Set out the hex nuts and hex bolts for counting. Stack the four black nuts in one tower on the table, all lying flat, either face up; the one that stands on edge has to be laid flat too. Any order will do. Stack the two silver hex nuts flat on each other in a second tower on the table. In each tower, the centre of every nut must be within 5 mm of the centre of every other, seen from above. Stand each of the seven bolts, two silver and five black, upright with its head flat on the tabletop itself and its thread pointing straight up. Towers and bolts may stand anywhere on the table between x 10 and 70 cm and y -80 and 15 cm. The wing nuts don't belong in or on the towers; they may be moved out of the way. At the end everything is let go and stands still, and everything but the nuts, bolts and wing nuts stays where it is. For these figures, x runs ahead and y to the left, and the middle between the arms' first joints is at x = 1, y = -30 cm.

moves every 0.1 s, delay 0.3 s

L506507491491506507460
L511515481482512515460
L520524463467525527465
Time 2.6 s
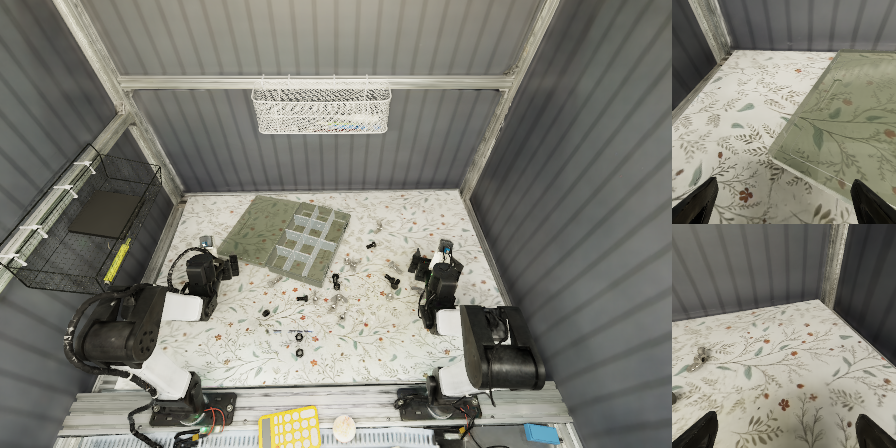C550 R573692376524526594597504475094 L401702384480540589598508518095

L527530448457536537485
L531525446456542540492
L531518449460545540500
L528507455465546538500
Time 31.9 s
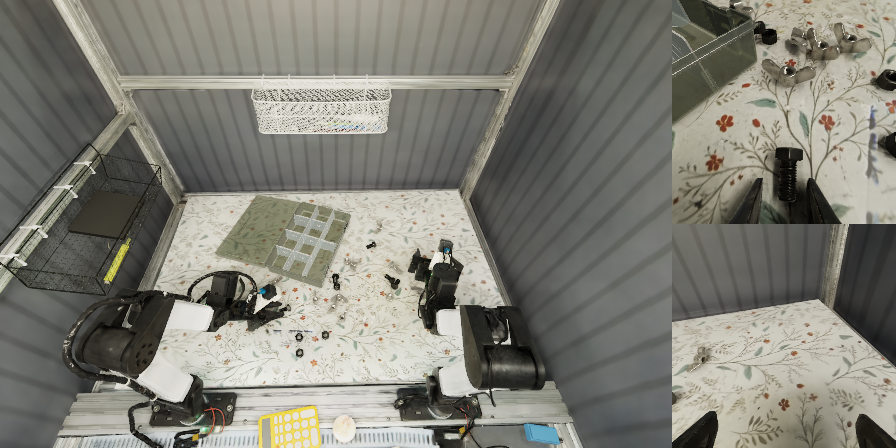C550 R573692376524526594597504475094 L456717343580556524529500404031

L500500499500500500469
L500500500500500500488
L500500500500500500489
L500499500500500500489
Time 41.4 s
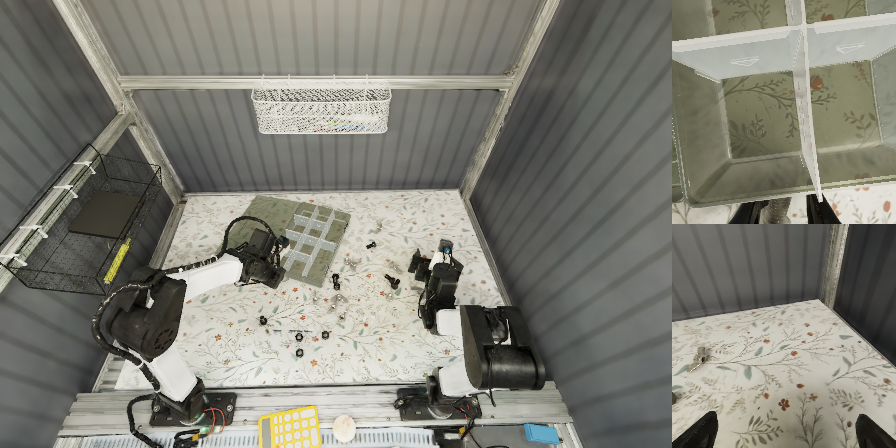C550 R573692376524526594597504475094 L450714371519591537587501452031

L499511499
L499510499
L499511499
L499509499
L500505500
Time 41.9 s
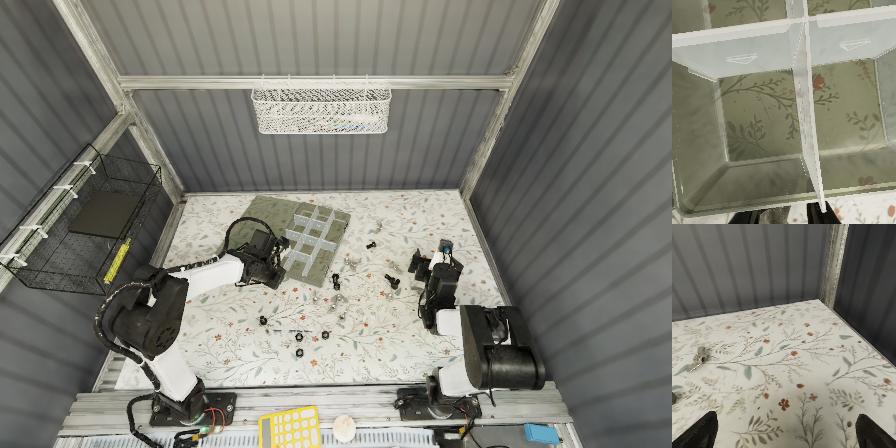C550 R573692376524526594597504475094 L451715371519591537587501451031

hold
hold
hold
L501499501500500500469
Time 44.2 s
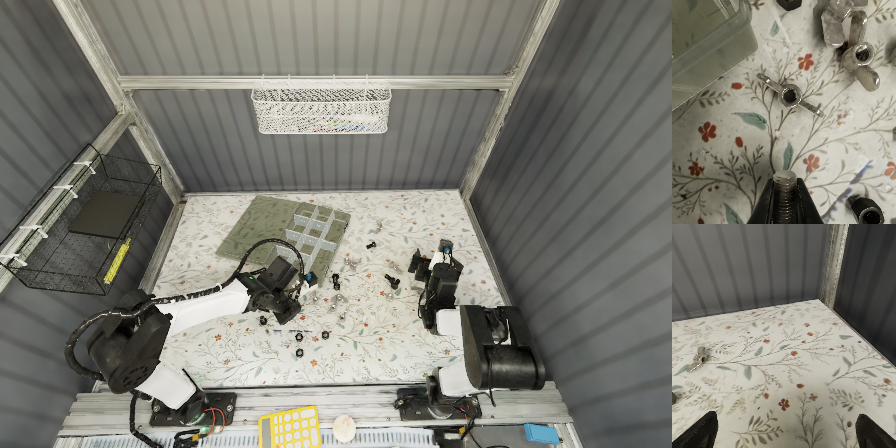C550 R573692376524526594597504475094 L468713341531593521555501416015

L499510495500501498490
L499508495
L500505496
L500503497
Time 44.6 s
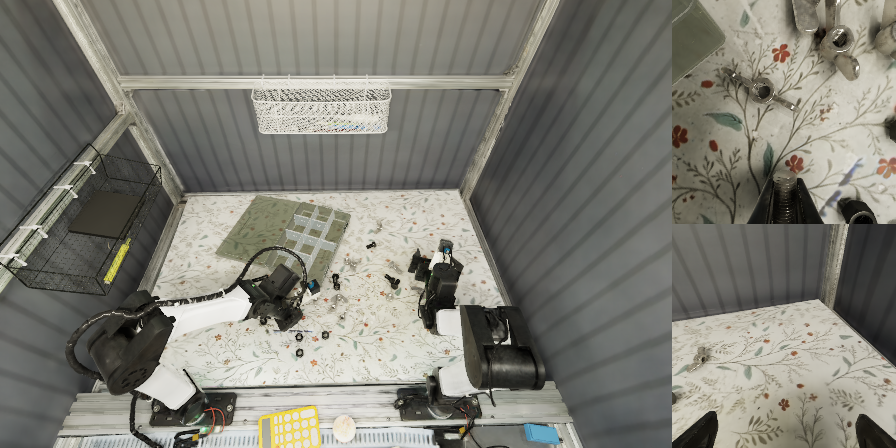C550 R573692376524526594597504475094 L469716339533592521551501414015

L501501498
L500501497
L500502497
L500501497
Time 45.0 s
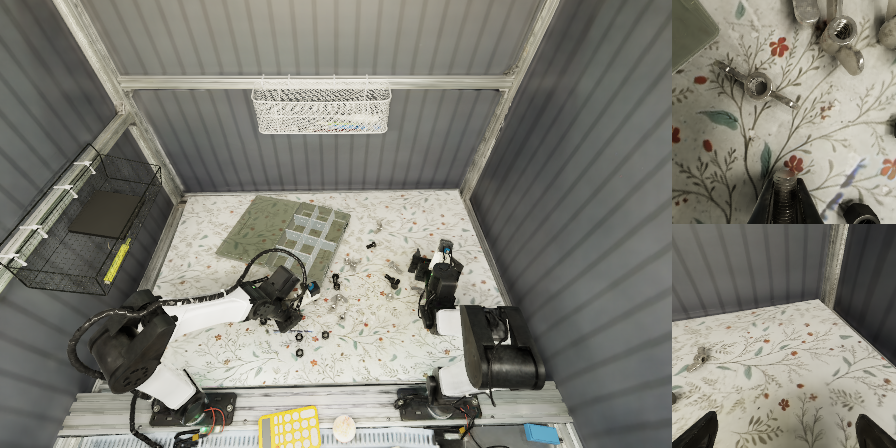C550 R573692376524526594597504475094 L469717338533592520551501414015

hold
L501498500
hold
hold
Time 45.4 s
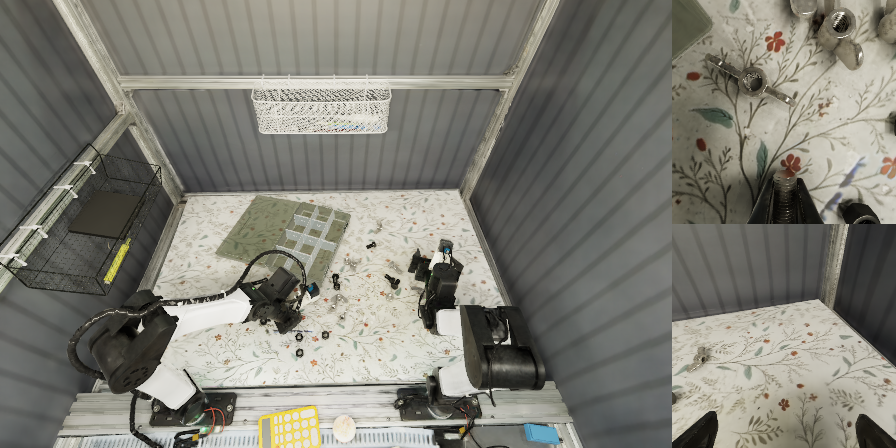C550 R573692376524526594597504475094 L469718337533592520551500414015

hold
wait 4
L500499500500500500517
L500499500500500500517
L500499500500500500515
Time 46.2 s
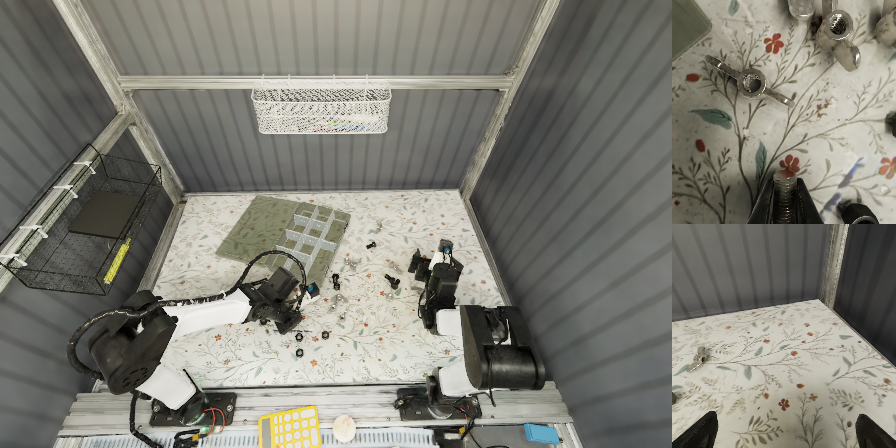C550 R573692376524526594597504475094 L469718337534592520551500414015

hold
hold
hold
hold
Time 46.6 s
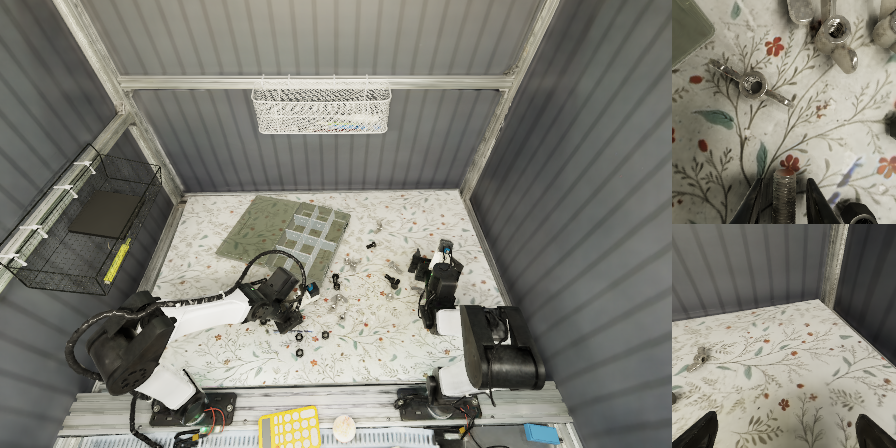C550 R573692376524526594597504475094 L469717337534592520551500414031

hold
L490498490491500511500
L480495479483499521500
L467480471474499536500
L453471463468498548500
L456469468469498550500
L462468473472499548500
L487491493484500531500
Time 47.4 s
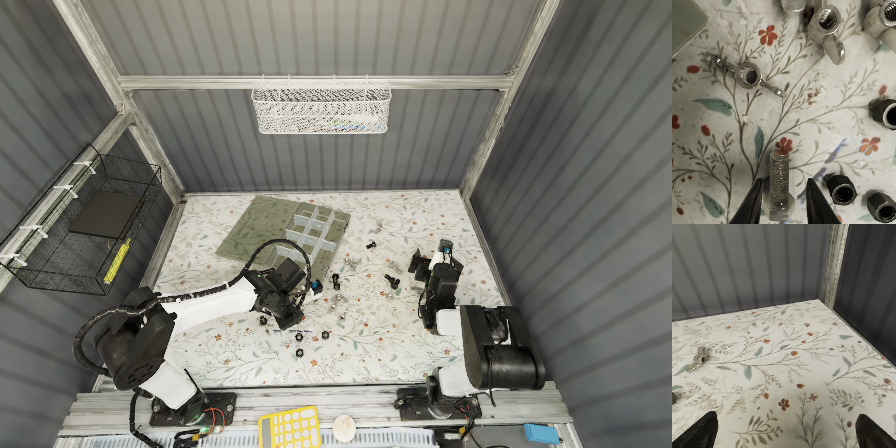C550 R573692376524526594597504475094 L468711336520598508550497413031

L509512511496500514500
L506518510500499507500
L501513506501499505500
L498505502501499505500
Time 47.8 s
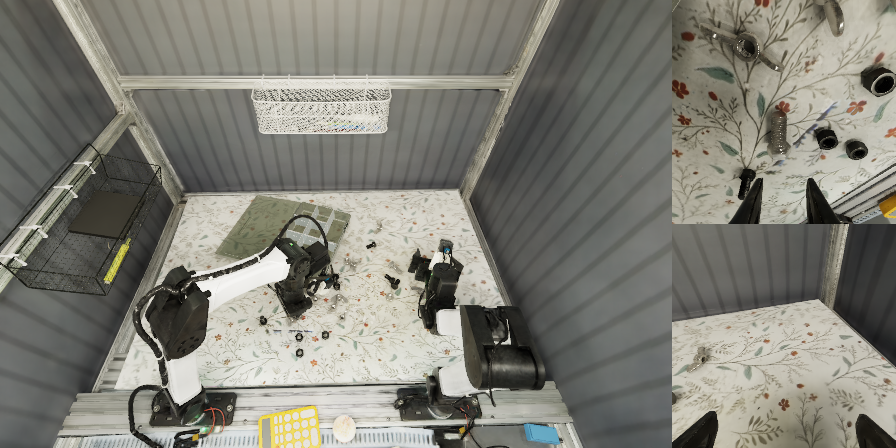C550 R573692376524526594597504475094 L468704335489599490550497413031

L497503501500499505500
L497503500500499505500
L496503500499498505500
L495504498499499505500
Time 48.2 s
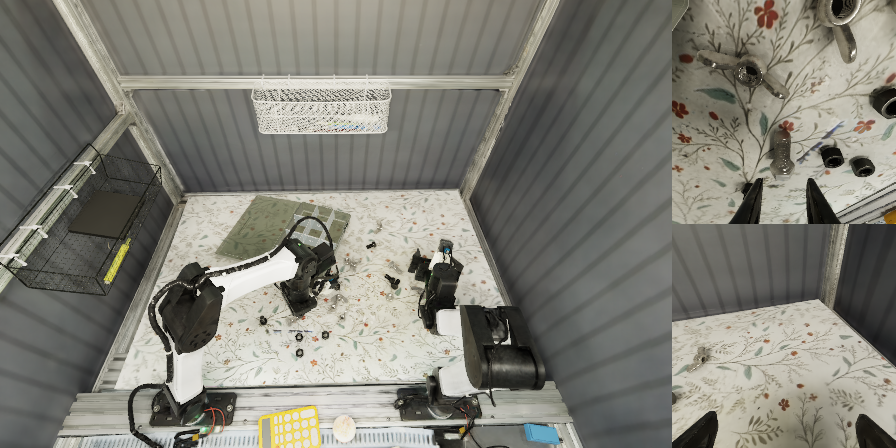C550 R573692376524526594597504475094 L469707337488599491550498413031

L495503497498499504500
L496501497499500503500
L497500498
hold
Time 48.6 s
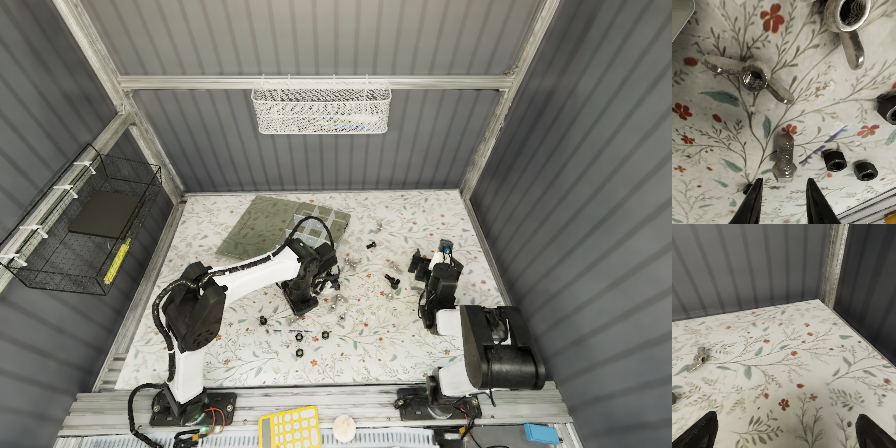C550 R573692376524526594597504475094 L469708338486599491550500414031

hold
hold
hold
L503508503501500498500
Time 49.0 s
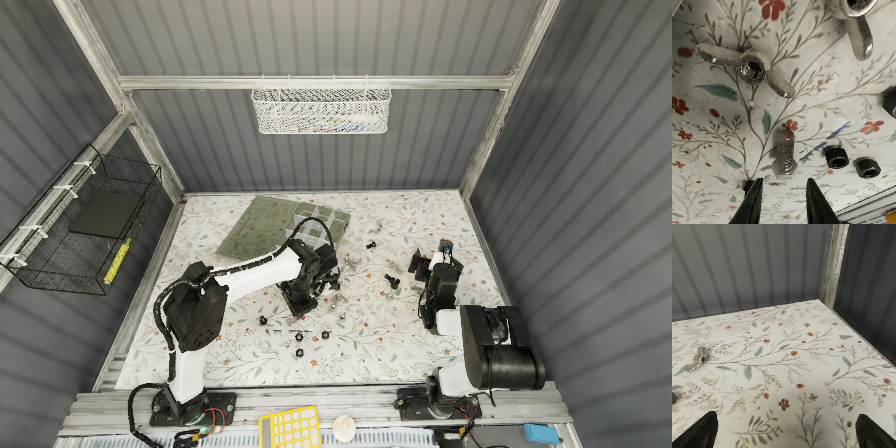C550 R573692376524526594597504475094 L468708337484598491551500414031

L506516505502500497500
L506523504
L502527502500500499500
L500525499
L500520499
L499516498500500500500
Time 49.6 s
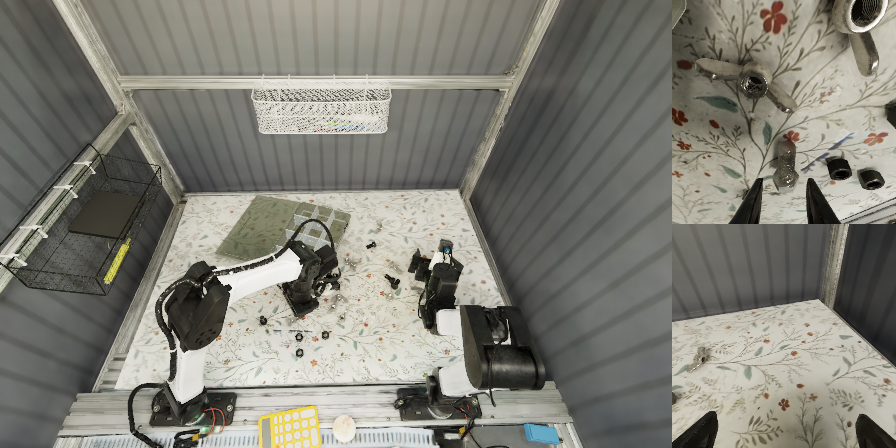C550 R573692376524526594597504475094 L469711338485599492551501414031

L498513498
L498511498
L498509497
L499507498
